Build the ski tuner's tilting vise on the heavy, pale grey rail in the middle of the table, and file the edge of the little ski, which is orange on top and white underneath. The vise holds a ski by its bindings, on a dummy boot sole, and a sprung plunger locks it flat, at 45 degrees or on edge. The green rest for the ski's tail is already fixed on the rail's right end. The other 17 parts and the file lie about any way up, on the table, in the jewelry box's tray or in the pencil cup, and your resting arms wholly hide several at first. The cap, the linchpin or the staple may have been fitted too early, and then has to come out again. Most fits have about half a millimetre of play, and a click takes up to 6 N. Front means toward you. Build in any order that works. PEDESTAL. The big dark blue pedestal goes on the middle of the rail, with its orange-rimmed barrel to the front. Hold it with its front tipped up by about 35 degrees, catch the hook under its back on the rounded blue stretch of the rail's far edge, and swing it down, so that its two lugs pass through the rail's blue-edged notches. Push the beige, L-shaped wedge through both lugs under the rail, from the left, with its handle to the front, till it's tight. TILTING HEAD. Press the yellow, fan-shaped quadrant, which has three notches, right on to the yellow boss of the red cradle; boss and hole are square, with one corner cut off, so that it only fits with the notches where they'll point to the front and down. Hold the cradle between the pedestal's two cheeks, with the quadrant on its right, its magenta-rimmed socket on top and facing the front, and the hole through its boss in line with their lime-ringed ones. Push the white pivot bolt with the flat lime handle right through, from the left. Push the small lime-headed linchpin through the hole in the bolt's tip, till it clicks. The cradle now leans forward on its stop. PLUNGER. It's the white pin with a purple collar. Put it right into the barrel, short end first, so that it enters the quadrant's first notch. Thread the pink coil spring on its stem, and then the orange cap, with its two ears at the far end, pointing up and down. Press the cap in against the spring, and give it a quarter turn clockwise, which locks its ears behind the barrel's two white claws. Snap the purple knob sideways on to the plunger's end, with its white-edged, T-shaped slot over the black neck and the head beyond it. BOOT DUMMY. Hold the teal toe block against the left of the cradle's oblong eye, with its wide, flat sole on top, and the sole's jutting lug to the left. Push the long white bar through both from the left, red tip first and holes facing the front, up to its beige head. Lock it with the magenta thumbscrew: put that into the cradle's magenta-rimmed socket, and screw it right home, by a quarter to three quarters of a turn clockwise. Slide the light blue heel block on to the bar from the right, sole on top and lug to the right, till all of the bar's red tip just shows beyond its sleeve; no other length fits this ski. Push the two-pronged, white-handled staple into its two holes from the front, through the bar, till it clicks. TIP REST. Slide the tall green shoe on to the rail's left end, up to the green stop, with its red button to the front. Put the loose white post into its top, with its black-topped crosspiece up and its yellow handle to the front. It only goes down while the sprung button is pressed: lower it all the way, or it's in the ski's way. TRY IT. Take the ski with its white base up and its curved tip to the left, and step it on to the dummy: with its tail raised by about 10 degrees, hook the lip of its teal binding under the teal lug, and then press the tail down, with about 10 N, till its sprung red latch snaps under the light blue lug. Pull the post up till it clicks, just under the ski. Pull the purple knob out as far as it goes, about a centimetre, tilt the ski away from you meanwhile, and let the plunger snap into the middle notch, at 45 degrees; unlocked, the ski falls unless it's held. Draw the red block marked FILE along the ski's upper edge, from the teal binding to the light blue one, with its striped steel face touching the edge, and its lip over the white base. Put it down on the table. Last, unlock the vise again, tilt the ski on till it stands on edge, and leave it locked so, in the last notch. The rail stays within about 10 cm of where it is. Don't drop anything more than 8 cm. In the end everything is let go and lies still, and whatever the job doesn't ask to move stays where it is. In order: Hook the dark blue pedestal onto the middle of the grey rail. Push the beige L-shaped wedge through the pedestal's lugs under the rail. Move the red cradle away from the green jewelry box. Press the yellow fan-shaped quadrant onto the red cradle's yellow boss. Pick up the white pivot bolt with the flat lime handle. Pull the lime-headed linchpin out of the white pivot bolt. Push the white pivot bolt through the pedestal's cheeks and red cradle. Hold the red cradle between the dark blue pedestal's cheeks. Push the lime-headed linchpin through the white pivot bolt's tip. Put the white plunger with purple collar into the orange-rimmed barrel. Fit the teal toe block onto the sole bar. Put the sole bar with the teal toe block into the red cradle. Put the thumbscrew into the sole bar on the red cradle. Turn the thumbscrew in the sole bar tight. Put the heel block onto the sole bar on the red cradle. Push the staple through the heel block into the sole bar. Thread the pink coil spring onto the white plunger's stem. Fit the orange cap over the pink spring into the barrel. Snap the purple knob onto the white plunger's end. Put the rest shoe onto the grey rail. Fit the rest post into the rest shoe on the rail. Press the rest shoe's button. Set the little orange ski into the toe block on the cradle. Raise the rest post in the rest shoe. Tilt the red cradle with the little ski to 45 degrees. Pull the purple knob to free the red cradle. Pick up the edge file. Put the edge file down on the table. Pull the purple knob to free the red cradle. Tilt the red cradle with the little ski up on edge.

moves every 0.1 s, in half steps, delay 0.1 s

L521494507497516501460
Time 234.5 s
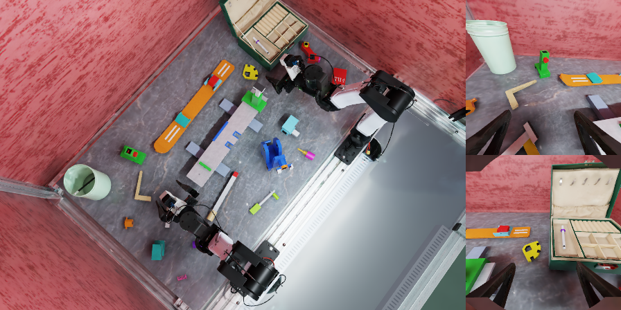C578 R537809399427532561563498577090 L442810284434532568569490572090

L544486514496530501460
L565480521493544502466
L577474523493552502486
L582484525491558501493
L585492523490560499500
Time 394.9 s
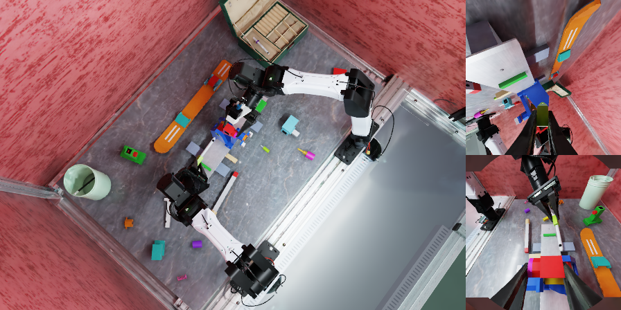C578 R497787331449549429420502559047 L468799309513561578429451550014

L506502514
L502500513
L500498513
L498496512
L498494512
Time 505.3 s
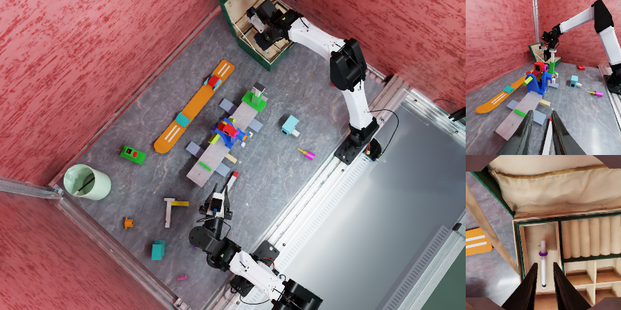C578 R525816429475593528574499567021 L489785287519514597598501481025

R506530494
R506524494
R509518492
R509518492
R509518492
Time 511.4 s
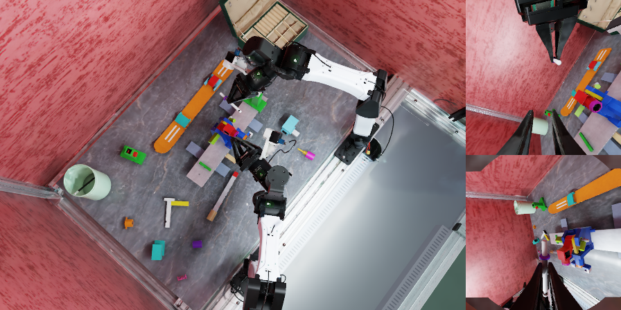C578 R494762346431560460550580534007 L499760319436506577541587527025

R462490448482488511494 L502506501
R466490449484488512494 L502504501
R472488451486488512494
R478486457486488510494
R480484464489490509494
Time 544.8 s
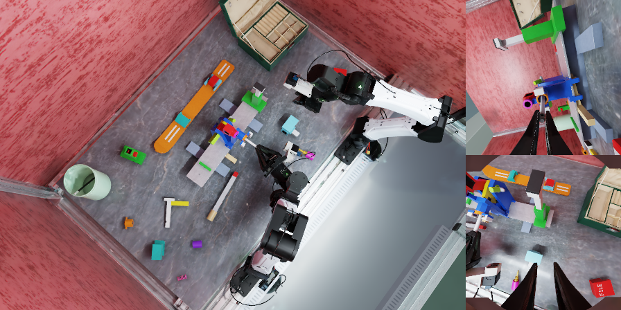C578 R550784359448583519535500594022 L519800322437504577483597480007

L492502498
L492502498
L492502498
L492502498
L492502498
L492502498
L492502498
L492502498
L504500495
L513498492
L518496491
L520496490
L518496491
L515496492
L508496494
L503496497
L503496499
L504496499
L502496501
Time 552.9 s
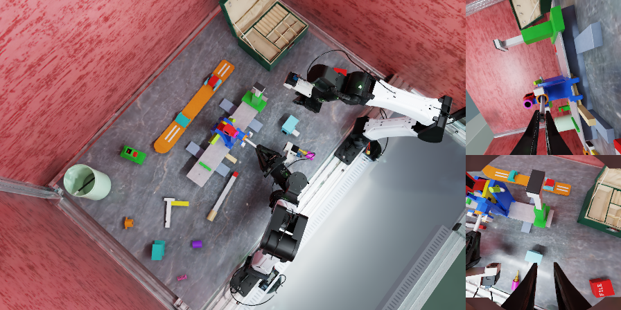C578 R550784359448583519535500594022 L519800322437504578482596480007

L508500496
L507500498
L507500498
L508500501
L506500500
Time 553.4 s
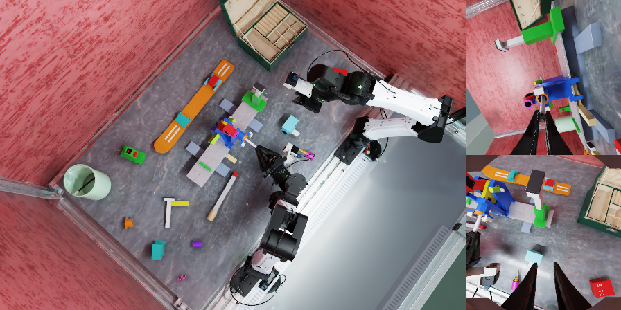C578 R550784359448583519535500594022 L519800321438503579481596481007

L504500499
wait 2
L494498498499496496494
L486494498497492491494
L482490498495490490494
L480488498491490489494
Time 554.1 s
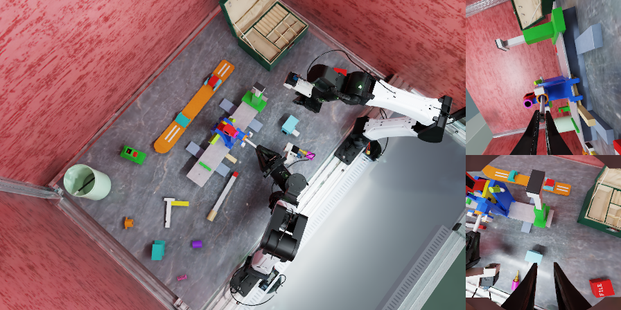C578 R550784359448583519535500594022 L519800321438505579483597481007

L485492500483488501494
L489496501475486513494
L489498501491486508494
L490500499509488499494
L487502496526490492494
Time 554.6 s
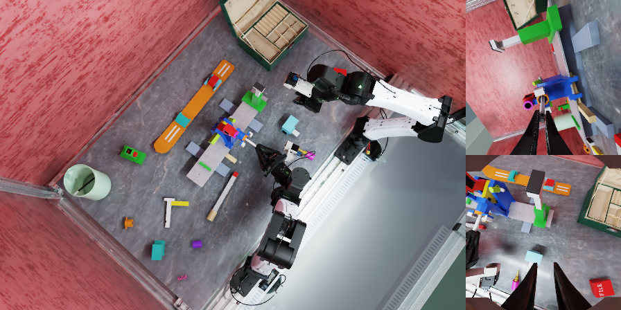C578 R550784359448583519535500594022 L519799322436509576484596476007

L483502494536490486494
L484502491517496499494
L485500489494500513494
L483498488476502522494
L483498488464502526494
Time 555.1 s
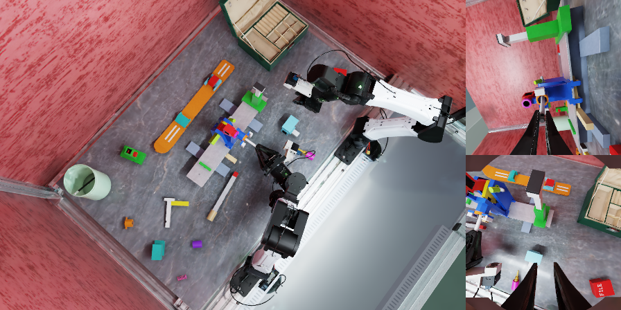C578 R550784359448583519535500594022 L518800322437502578485598485007

L483494488477500512494
L482494490495500496494
L488492492512498481494
L492490493522496469494
L491494495509492486494
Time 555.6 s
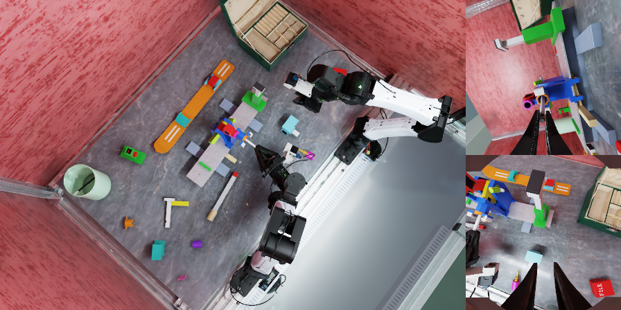C578 R550784359448583519535500594022 L518800322439505579486598483007

L493498496492490504494
L493500496488490511494
L489498496489488509494
L489498494491490508494
L489498494494490504494
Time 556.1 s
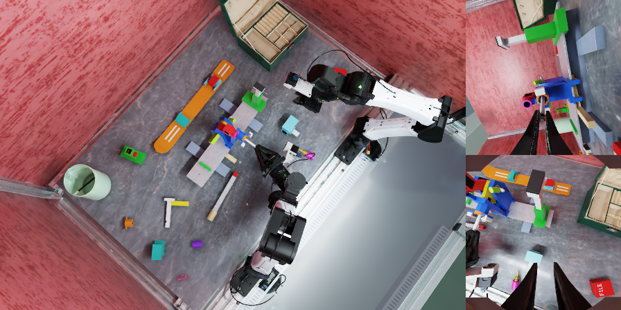C578 R550784359448583519535500594022 L518799322439505579486597483007

L489498494494490504494
L489498494495490503494
L489498494495490503494
L489498494497492501494
L491498495497494501494
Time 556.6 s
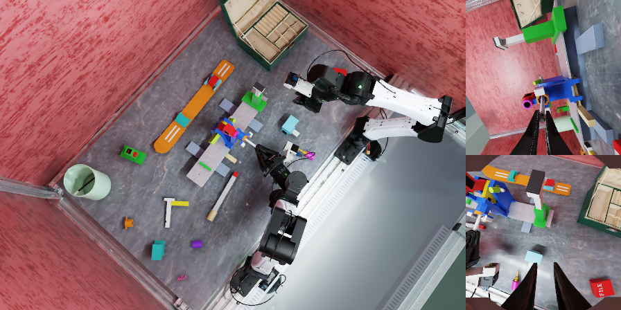C578 R550784359448583519535500594022 L518800322437506578484597480007

L492498493
L492498493
L492498493
L491498495
L491498495
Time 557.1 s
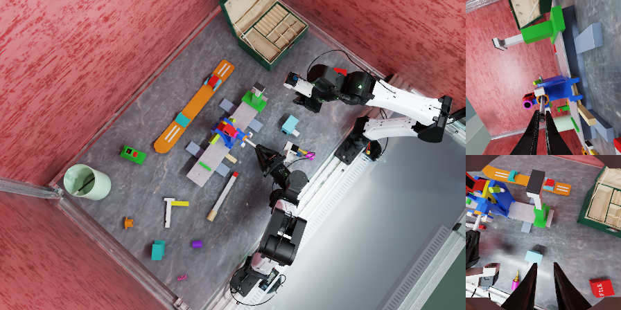C578 R550784359448583519535500594022 L518800322437506578484596479007

L496500499503500499494
L501500503502504501494
L496500505
L489500507502502501494
L491500508
L489500509
L486500510
L483500513
L482498515
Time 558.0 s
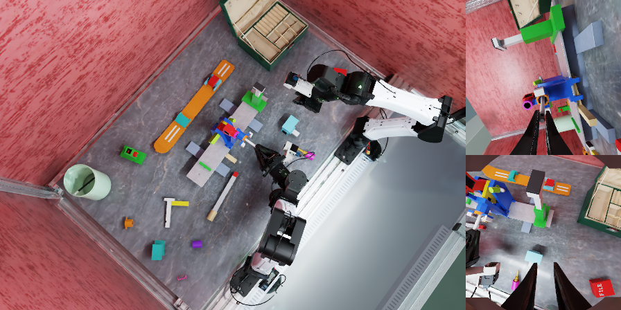C578 R550784359448583519535500594022 L517800322438507578483596479007

L482498515
L483500513
L486500512
L488500511
L491500510
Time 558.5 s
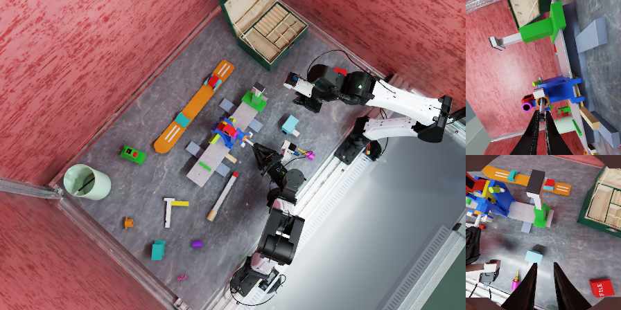C578 R550784359448583519535500594022 L516799323438507578483596479007

L491500510
L493500508
L496500507
hold
hold
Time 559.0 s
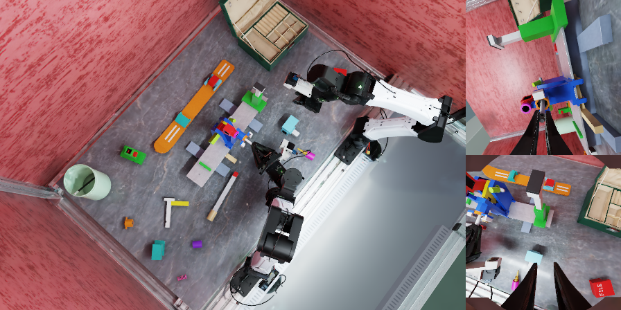C578 R550784359448583519535500594022 L515800324438506578483596479007

hold
hold
L506500502501500498514
L510500501501502498512
L512502502501502498509
L529508509496514499500
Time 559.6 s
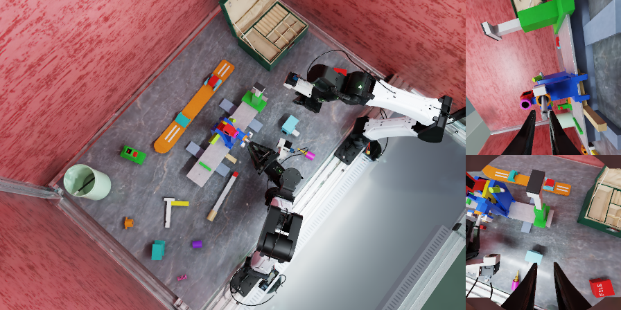C578 R550784359448583519535500594022 L511798323432504573485597481018

L536512514494518500500
L539514515492520499500
L539514517492520499500
L539514517492522499500
L535516515492520499500
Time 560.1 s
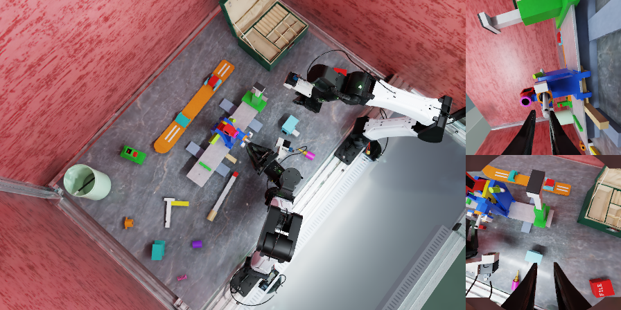C578 R550784359448583519535500594022 L511798322432504573486597481018

L532514512494518500500
L522510509496514501500
L513506506497508501500
L504504501
hold
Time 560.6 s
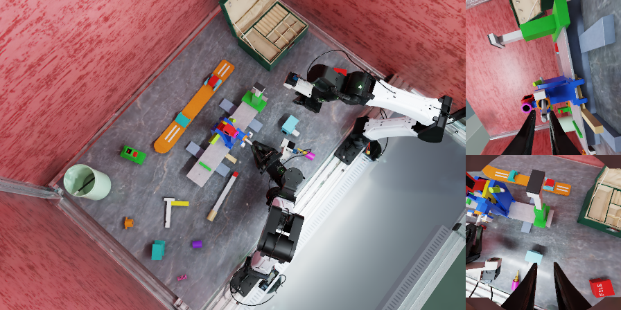C578 R550784359448583519535500594022 L515799324437506578484597480018

hold
hold
L499502497
L499502497
L499502497
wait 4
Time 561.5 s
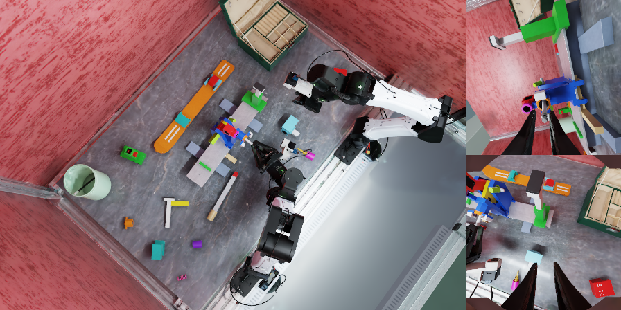C578 R550784359448583519535500594022 L516799324438506578484597480018

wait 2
L510502482497498495538
L520502464496494492538
L498498442490486484519
L464488430486474477500
L454488441490474480500
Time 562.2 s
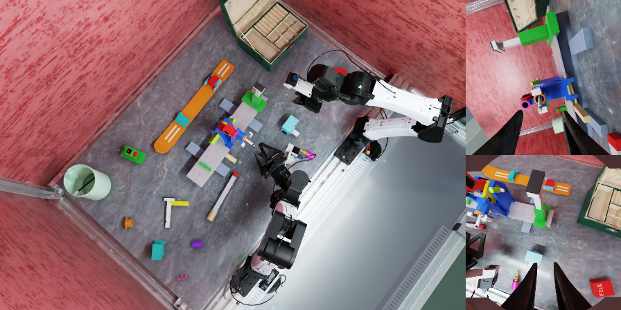C578 R550784359448583519535500594022 L518799318437512577489596476055

L440500439483472480500
L432516438475470479500
L434508443479472481500
L433496441482472477500
L433500434479472474500
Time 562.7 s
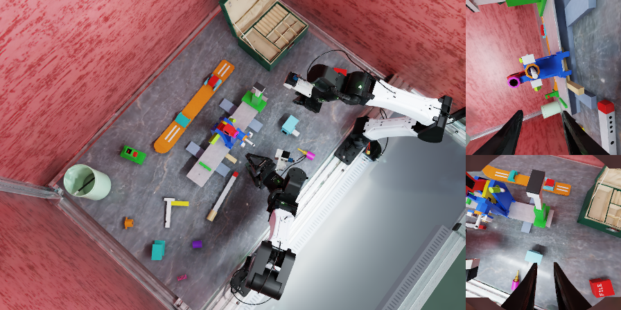C578 R550784359448583519535500594022 L508798308428526564506594468055

L441502441480476479500
L441500437480476477500
L438502432479474474500
L446498440480476477500
L446494439481476475500
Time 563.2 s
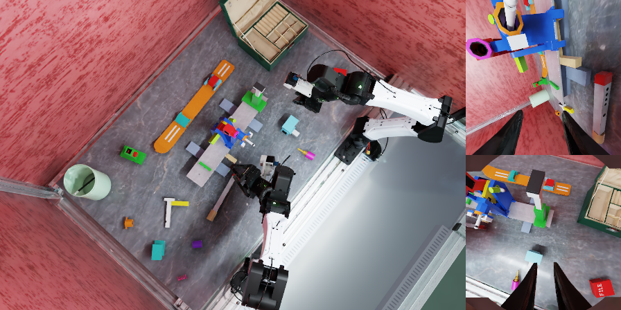C578 R550784359448583519535500594022 L495798298423543548524588459055

L444496433479476472500
L449496437483478475500
L449494435483478474500
L450496433481478473500
L456496442485480476500
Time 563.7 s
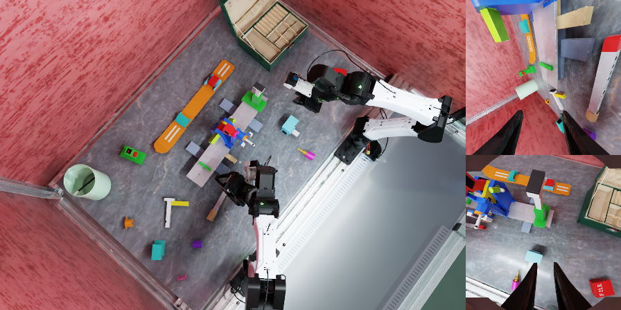C578 R550784359448583519535500594022 L484799288425559530543578455055

L455496439483478475500
L453498437481478473500
L458494442485480476500
L456498440483482475500
L458502436479482472500
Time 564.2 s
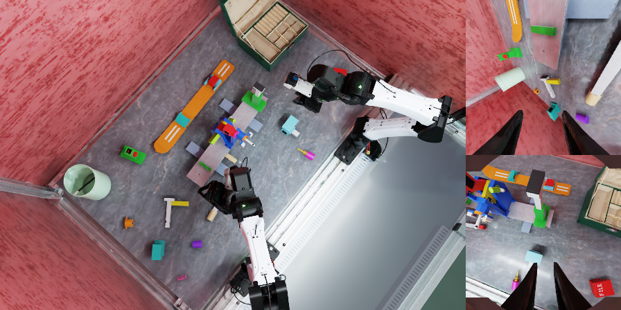C578 R550784359448583519535500594022 L474800278430570513560568458055

L462500443481484475500
L460504443479484474500
L460508441478484472500
L465506447479484474500
L462506443479484472500
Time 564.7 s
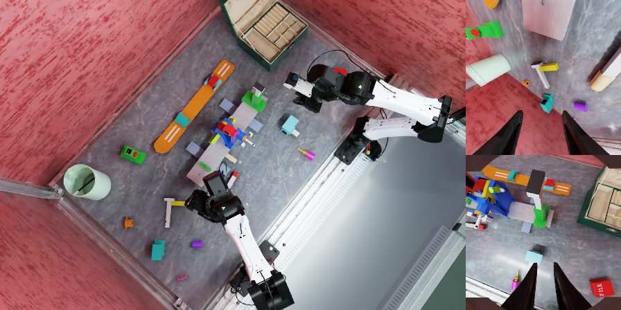C578 R550784359448583519535500594022 L462801267440580495576554463055

L461508439480484470500
L466506443481484473500
L465508440481484473500
L465508440480482470500
L469506446481484473500
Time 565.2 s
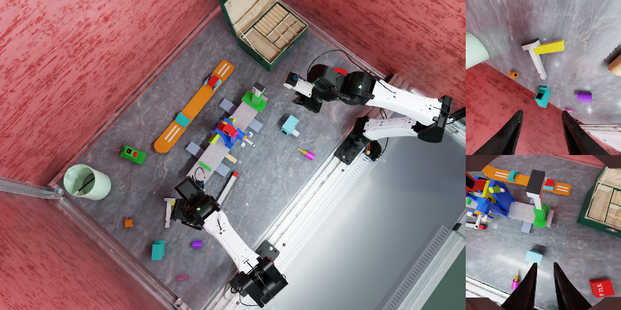C578 R550784359448583519535500594022 L452804258454586480587539469055

L467508441481482473500
L465510438480482470500
L470506442482482471500
L469508440480482470500
L477506442483482469500
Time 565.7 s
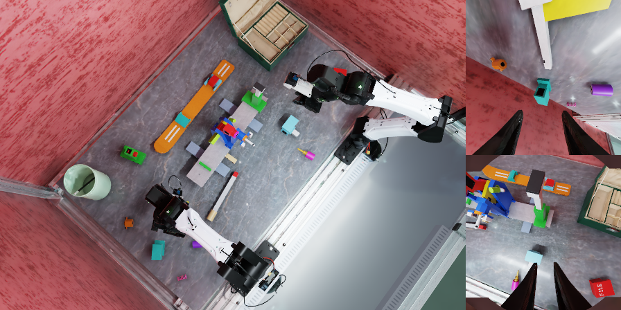C578 R550784359448583519535500594022 L441808249469589466595525479055

L477506442483482469500
L494502454487488475500
L505500459486490477500
L508496463488492477500
L501496465488492479500
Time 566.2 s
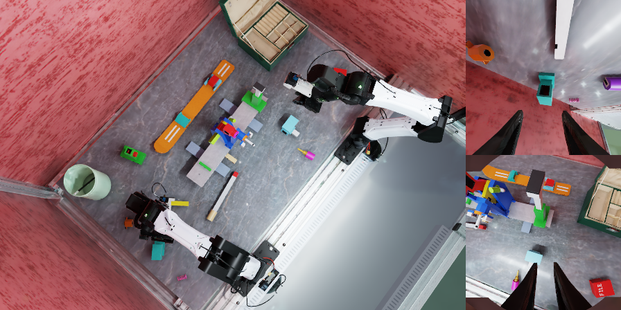C578 R550784359448583519535500594022 L434811243481589458598515487055

L502496461488490479500
L507494465490492480500
L509492467489494482500
L510492468491494482500
L510492468489494482500
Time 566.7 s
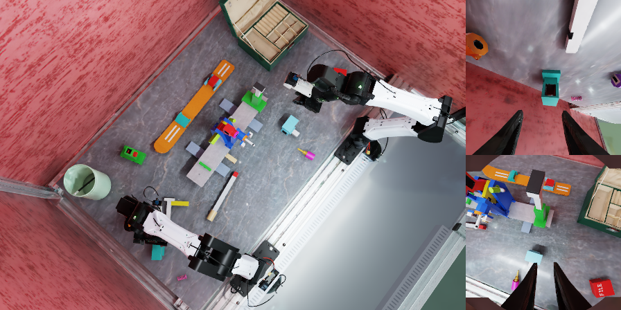C578 R550784359448583519535500594022 L430812240487588455599510491055

L508492469489494482500
L513490473490494484500
L518488476492496487500
L522486478492498487500
L519486479493498489500
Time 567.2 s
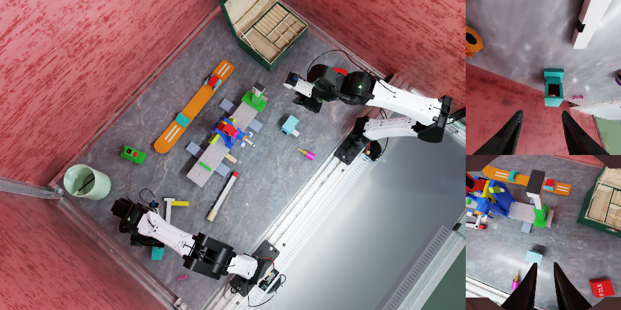C578 R550784359448583519535500594022 L429813238491588454600507493055

L519486479493498489500
L519486479493498489500
L516486482493498489500
L514488488494500492500
L511494491496500494500
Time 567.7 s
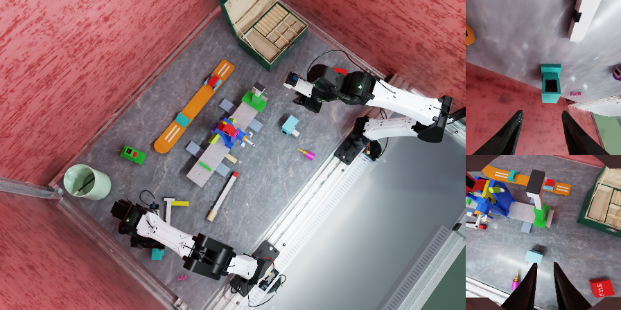C578 R550784359448583519535500594022 L430811236494587452600504494055

L510500495
L505502497
L503502499
hold
hold
